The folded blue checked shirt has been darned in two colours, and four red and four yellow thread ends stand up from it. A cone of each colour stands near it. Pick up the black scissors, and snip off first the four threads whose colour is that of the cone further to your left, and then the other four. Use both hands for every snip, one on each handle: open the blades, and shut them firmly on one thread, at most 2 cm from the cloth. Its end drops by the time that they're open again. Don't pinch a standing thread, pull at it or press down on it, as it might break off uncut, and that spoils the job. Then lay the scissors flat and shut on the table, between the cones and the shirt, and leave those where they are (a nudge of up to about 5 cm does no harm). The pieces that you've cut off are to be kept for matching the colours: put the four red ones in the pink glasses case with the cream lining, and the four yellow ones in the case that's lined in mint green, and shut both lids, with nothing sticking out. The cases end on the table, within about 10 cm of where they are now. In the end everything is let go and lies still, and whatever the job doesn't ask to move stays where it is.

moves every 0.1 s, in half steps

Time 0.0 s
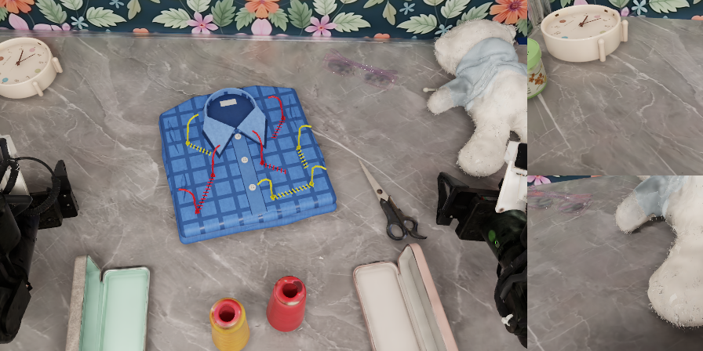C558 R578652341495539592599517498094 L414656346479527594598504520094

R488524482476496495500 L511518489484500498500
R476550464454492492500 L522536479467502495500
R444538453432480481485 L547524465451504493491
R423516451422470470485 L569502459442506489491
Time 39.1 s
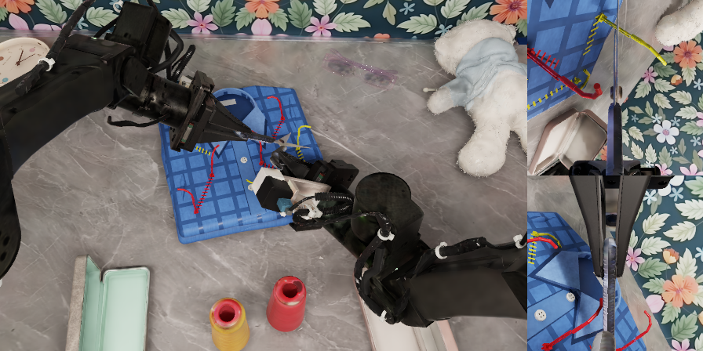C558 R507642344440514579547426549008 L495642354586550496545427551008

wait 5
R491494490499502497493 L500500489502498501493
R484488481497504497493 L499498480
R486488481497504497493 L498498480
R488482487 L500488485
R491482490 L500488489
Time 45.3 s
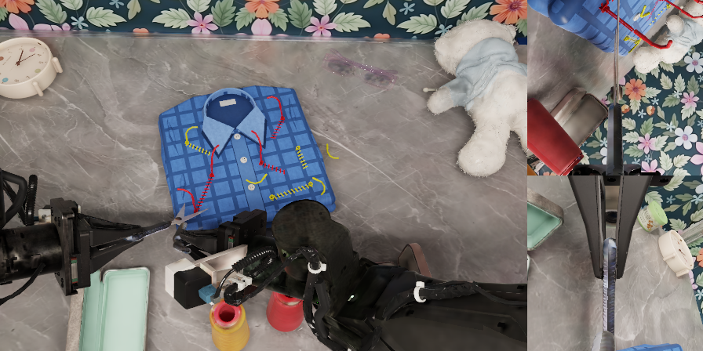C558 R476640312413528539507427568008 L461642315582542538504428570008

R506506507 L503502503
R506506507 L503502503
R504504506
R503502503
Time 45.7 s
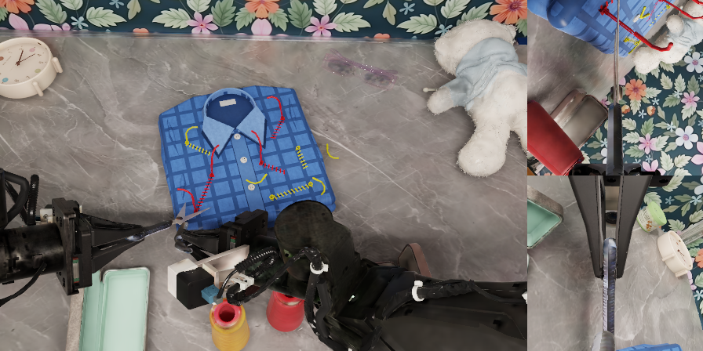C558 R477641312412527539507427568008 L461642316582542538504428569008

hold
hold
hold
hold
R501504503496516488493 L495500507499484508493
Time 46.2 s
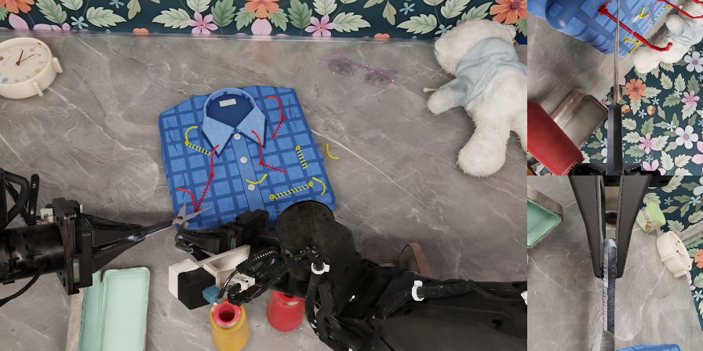C558 R477641312412527539508427568008 L462642316582542539505428569008

R500508504495530474493 L492500510499470519493
R493500501495536470493 L494498504499462523493
R489490500495536470493 L496494498498460525493
R492496499495530474493 L500488500499468519493
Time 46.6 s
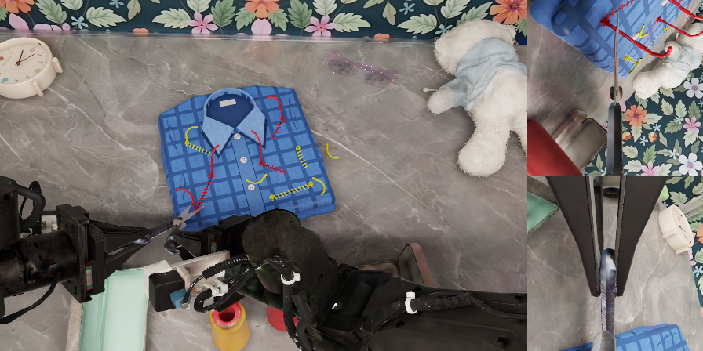C558 R474641312420536549508426567008 L463642315573549547505427568008

R493502497494524478493 L501482503500474515493
R491496496495516485493 L506478502503482510493
R485486494497510490493 L512472498506490507493
R487488495499508493493 L506472502505492504493
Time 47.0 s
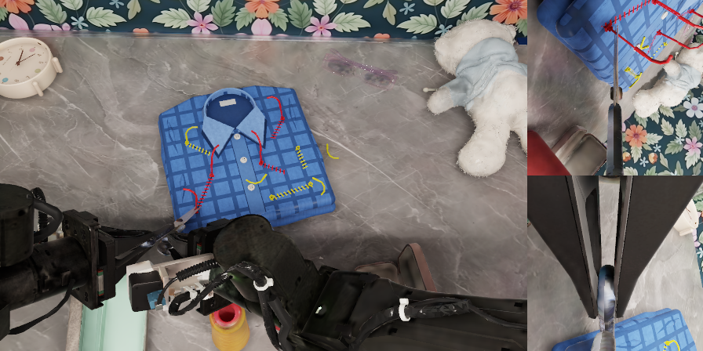C558 R472641311427542554507426567008 L465642314566554553504428569008

R489488495499506497493 L505474504506496502493
R489488495 L505474504
R489486495 L505474504
R494480500502498505493 L501482503503504497493
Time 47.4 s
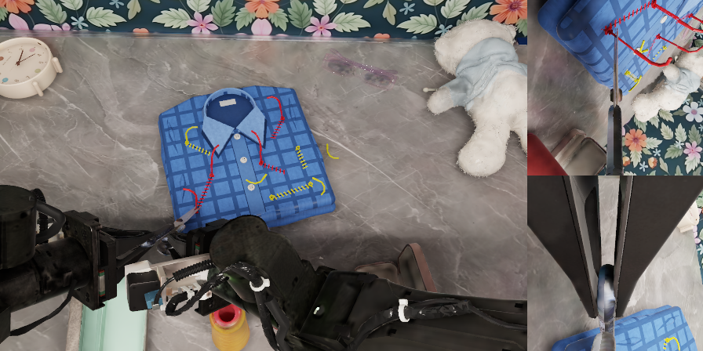C558 R472641311429543555507426567008 L465642314564554554504428569008

R499474502503496510493 L499490502502510494493
R501474503504492512493 L499490502503512493493
R504474502504490512493 L499490502503514493493
R503472499505488515493 L503490499504516491493
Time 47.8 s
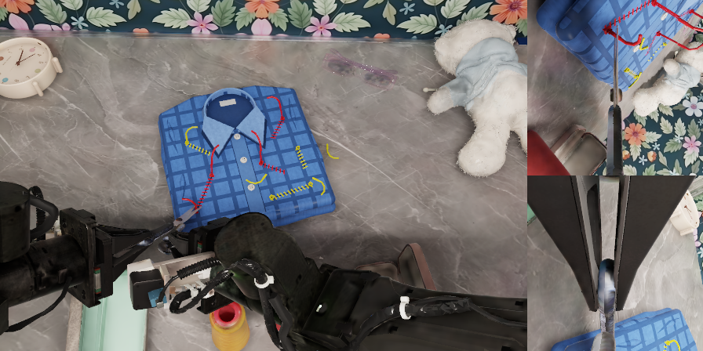C558 R472641312427543554507427568008 L464642314567553552503428569008

R502470496506486518493 L503488497504518491493
R501466492508480523493 L504486495505524487493
R501460487508474527493 L503484493508530481493
R512480492505476524493 L495486502506528481493
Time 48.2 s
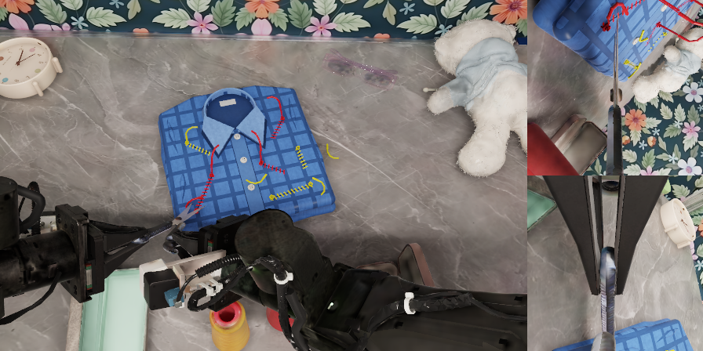C558 R474641312421537549508427567008 L463643315574549547504428569008

R522502500501480518493 L489488511506524481493
R513490488501484513493 L491480496502518486493
R502478475498488510493 L492472482499512493493
R494450467501492509493 L490454472499506497493
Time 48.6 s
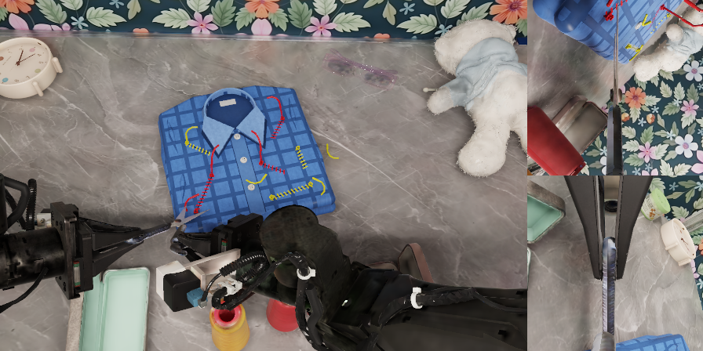C558 R475641311415532543507428569008 L461642315580544541504428570008

R493426465506494511493 L487438469
R506414479510492513493 L499424487508504501493
R516414498514490514493 L508420506514502503493
R524434525522490520493 L521442543520500508493
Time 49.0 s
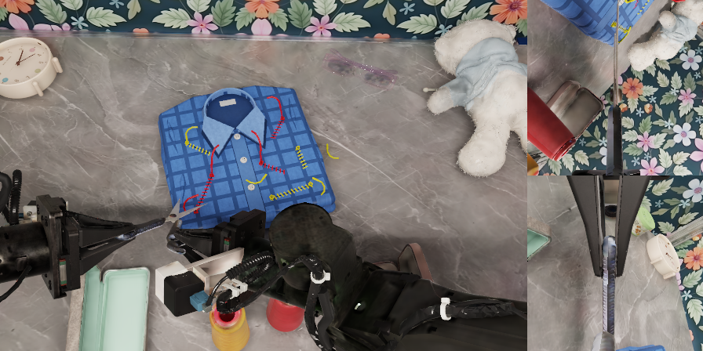C558 R476632309413526542509425566008 L461633313580543541506426567008

R528452542528488527493 L531462571528498511493
R529492551525490523493 L533496578526498511493
R526518552522492520493 L531516573525500508493
R517530542515494515493 L521524558519500506493
